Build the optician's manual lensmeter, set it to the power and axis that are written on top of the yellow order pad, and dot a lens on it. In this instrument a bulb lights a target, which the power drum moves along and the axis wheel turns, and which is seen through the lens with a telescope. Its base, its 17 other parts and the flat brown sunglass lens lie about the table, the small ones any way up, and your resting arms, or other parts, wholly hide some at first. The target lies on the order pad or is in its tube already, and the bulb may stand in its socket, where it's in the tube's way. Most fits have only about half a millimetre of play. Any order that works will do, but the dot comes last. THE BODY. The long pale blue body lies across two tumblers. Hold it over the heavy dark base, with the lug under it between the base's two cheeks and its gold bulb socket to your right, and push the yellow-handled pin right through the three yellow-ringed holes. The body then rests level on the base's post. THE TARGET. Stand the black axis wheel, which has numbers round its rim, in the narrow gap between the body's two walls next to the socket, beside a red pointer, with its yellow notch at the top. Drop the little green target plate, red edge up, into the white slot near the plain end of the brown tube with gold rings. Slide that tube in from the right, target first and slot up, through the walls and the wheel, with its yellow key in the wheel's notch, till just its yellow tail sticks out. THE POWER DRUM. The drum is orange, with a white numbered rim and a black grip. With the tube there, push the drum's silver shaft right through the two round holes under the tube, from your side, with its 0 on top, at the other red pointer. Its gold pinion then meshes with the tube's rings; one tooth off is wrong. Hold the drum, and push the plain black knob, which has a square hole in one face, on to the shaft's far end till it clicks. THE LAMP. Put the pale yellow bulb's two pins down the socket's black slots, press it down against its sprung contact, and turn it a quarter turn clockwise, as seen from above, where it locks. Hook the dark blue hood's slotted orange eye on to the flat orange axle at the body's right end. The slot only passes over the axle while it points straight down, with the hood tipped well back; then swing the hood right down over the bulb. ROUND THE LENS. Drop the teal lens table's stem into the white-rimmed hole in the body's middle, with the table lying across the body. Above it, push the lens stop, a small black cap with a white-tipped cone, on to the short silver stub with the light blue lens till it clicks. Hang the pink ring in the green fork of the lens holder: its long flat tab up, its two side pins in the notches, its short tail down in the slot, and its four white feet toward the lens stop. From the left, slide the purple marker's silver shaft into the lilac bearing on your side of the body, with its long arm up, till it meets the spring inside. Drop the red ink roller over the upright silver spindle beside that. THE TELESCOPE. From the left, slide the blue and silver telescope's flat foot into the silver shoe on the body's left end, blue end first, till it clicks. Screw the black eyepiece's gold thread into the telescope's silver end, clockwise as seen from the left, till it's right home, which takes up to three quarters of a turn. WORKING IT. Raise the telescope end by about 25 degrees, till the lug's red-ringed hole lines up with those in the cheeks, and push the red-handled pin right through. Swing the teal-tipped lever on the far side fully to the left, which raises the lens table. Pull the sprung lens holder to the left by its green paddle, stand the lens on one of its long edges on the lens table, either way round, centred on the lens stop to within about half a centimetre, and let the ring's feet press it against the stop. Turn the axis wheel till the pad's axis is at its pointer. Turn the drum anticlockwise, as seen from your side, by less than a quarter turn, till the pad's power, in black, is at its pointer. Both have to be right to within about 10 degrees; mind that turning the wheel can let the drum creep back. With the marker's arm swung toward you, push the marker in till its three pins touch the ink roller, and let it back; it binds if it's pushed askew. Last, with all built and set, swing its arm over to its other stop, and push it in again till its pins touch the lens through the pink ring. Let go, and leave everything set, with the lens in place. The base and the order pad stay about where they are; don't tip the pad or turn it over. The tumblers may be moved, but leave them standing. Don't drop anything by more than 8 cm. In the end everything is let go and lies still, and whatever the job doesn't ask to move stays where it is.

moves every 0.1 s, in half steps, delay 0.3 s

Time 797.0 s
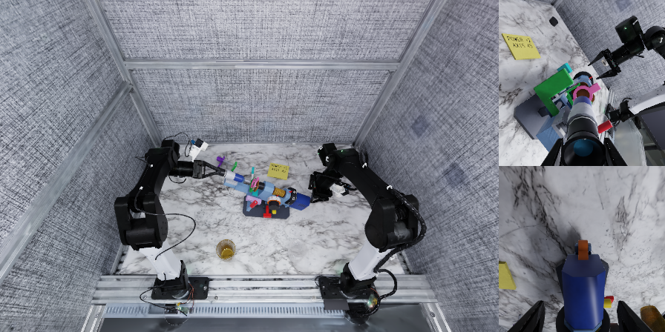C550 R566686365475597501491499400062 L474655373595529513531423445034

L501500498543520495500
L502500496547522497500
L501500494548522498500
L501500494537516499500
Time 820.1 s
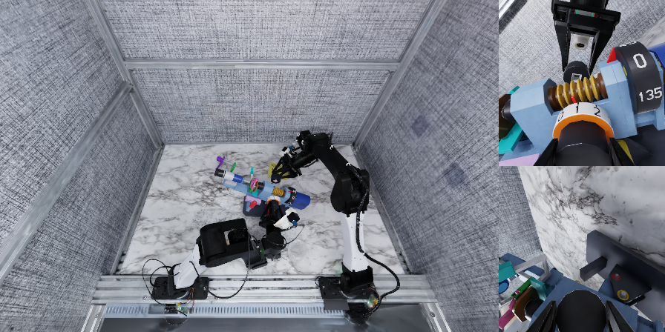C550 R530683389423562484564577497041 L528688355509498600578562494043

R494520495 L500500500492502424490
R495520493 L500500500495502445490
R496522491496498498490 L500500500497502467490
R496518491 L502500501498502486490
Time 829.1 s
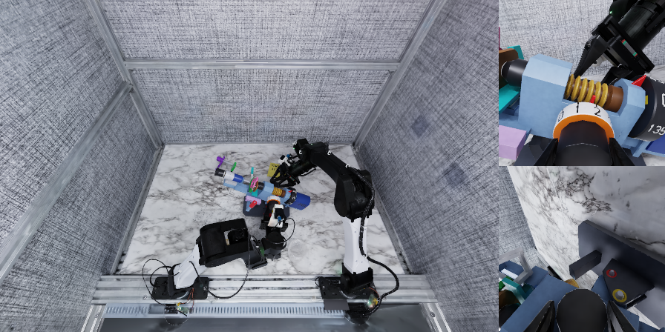C550 R528689381425564482566575495050 L527688355509498600599511491043

R523490517 L501498498498500486490
R529488518 L501500498499500481490
R530488520 L501500498499500477490
R532490517499504502500 L501498498498500474490
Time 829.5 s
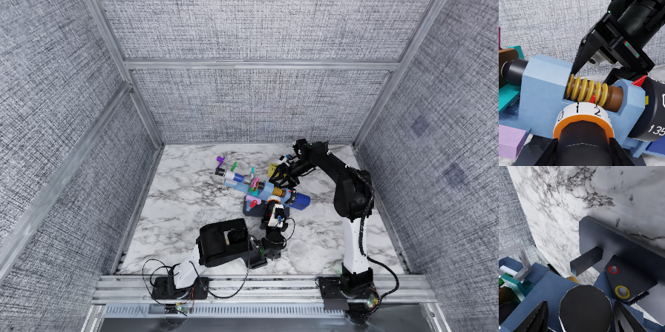C550 R528688380426564481566575495056 L527688355509498600599511491043

R532492517497504501500 L501498498497500471490
R534492522501502503500 L501498498499500477490
R533492528 L501498498499500484490
R532498535508502502500 L501498498499500488490
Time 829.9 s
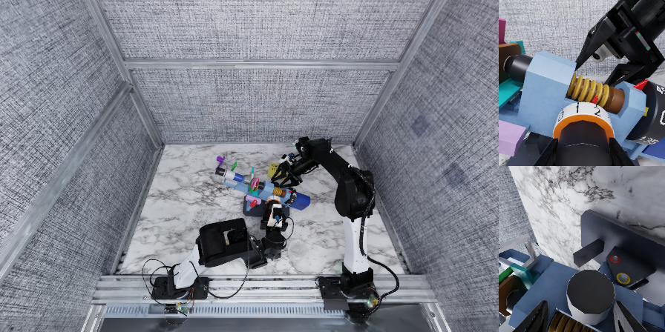C550 R531684379426564479566575493056 L527688355509498600600503491043

R528506537510502503500 L501498498500500491490
R526510536510502503500 L501500498500500491490
R526510541512502504500 L501498498500500491490
R527510543512504504500 L501498498499500493490
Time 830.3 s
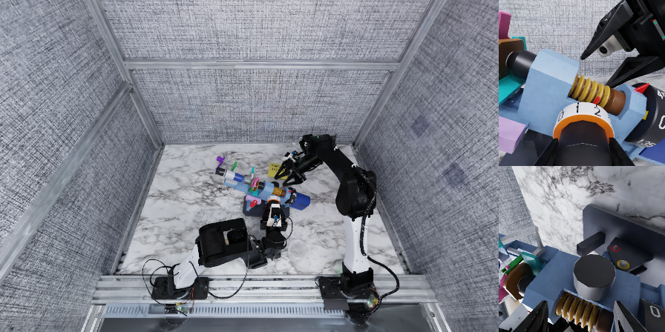C550 R534680379426563478566575492056 L527688355509499600600498491043

R525512542512504504500
R520514540510504503500
R515518537510502503500
R513520536510502503500
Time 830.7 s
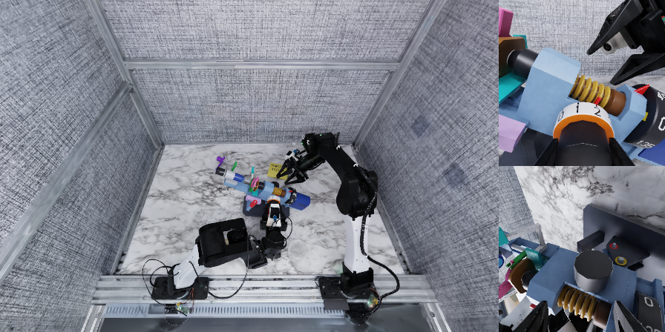C550 R536678380426563478566575493056 L527688355509499600599495491043

R513520536510502503500
R513520536510504503500
R513516532510504503500
R508510524508502502500
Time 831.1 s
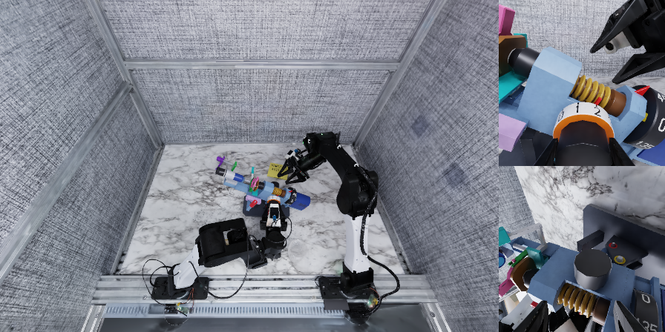C550 R536678380426563478566575493056 L527688355509499600599494491043

R500504513506500501500
R497502505
hold
hold
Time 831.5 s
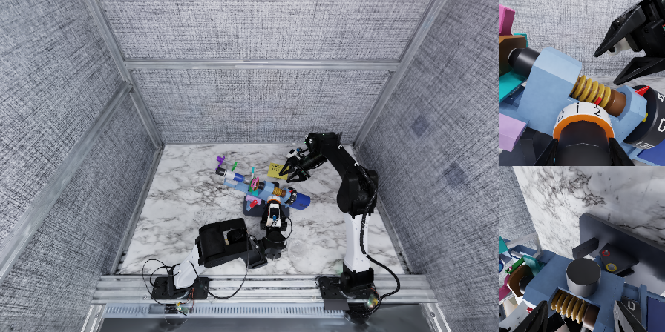C550 R538680384425563481565575494056 L527688355509499600599494491043

hold
hold
R505494491514492503500
R510492485529486506500
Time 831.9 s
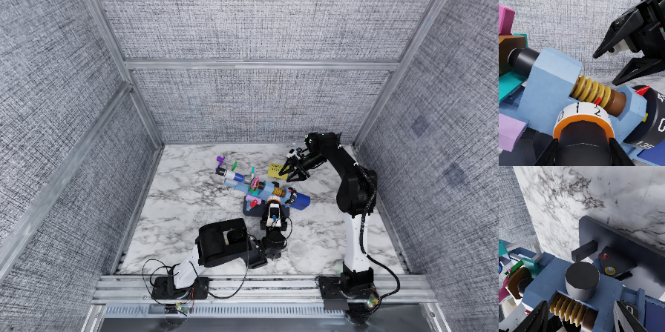C550 R538681384425563482565576495056 L527687355509499600599494491043

R521488473553474512500
R527470465573464516500
R532454469590460518500
R531452475597458517500
R526462475595458513500
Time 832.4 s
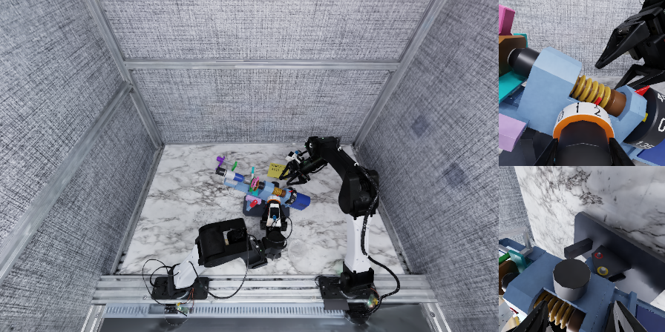C550 R540684381425563482563577507056 L527687355509499600599494491043

R524472476589458510500
R525476477587460507500
R526476475588460505500
R527482474586460504507
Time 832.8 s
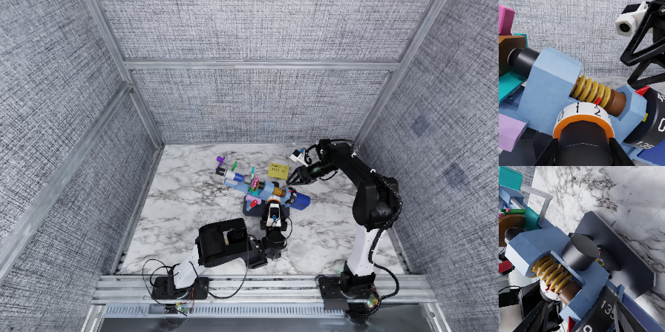C550 R545679375422562493551570550056 L527687355509499600599494491043

R526488473587460502507
R526504473585462501516
R526516473583464501513
R520520479573468498516
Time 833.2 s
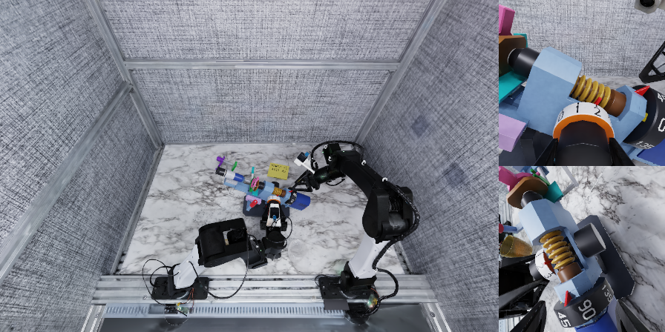C550 R549678371421561501536546581060 L527687355509499600599494491043

R514518487566472498509
R504512493551480497507
R497508494538486500500
R492504498527492500500
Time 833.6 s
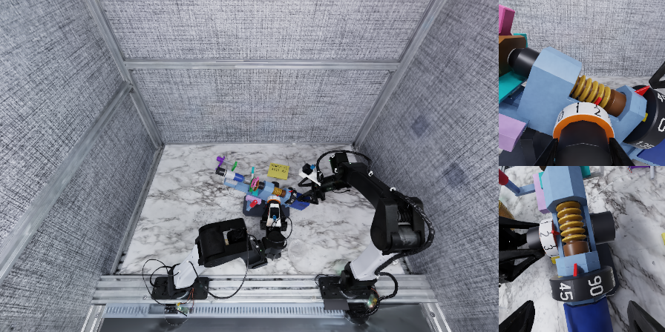C550 R552682366420559508521515597081 L527687355509499600599494491043

R491502500518494500500
R489502499511498501500
R487502495506498501500
R481508493
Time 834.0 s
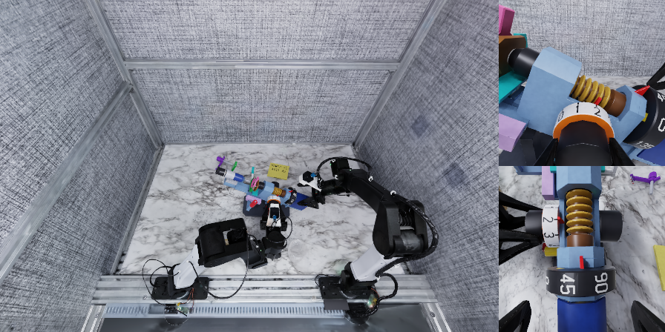C550 R553685365419558512514498599085 L527687355509499600599494491043

R480508494
R488506494
R494506495
R498504495
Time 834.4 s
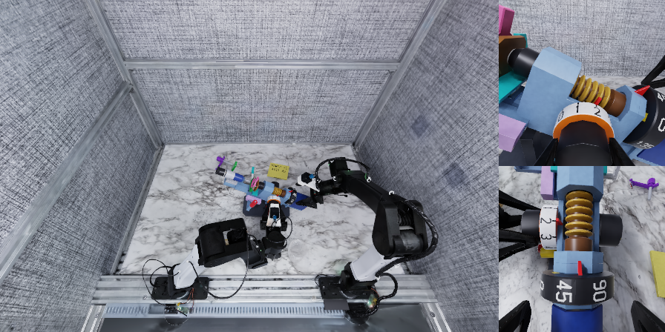C550 R551685366419557513511493599085 L527687355509499600599494491043

R499506493496504500500
R498506490496504500500
R498506490496504500500
R499502493
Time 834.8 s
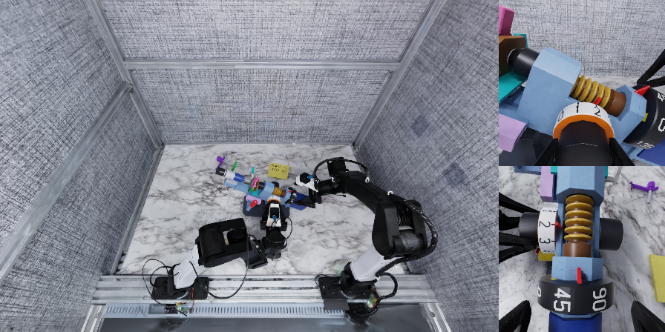C550 R550685367419557514511491599085 L527687355509499600599494491043

R499494497
R500492500
hold
hold
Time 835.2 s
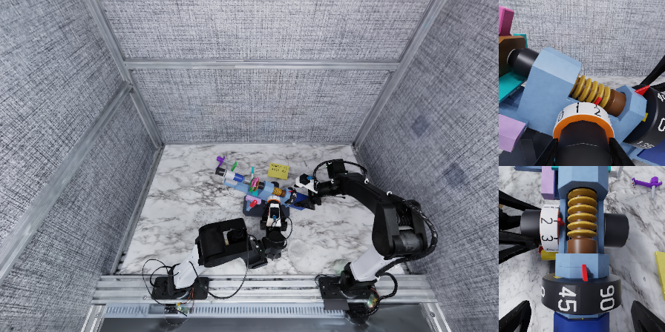C550 R550687366419557513512494599085 L527687355509499600599494491043

R501504498
R503504499
R502504501
hold
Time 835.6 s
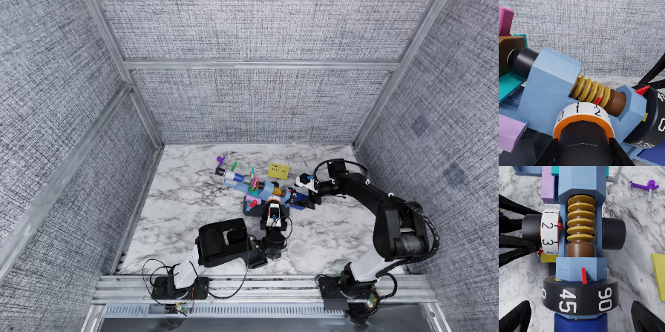C550 R549685365419556514512493599085 L527687355509499600599494491043

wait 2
R495508502
R487512504
R482516504499500497500
R481516506
R485518508
